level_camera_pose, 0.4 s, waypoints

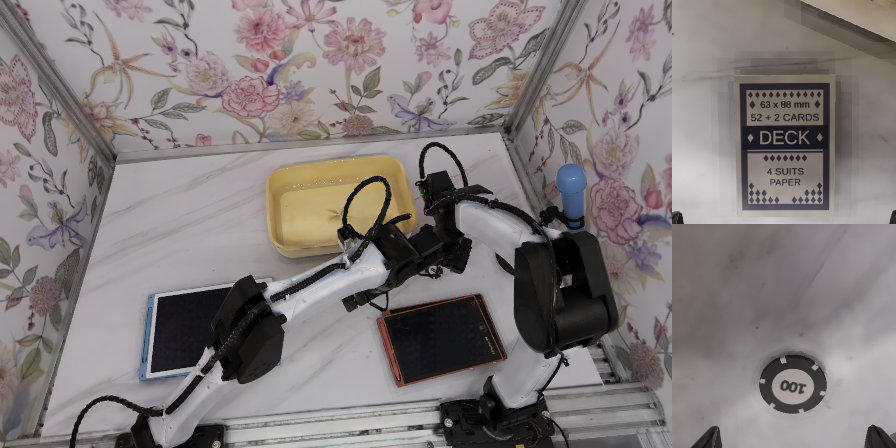R 206 795 420, 5 100 8, 90 -1 -43, 63. L 39 773 359, -20 92 32, 85 1 52, 92. Camera 847, -2 84 55, 100 2 0
R552699355505600508590499457063 L510693340480592532585501552092

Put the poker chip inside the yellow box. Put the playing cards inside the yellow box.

R551703356504599510590501456064 L509699342482590539585494552093
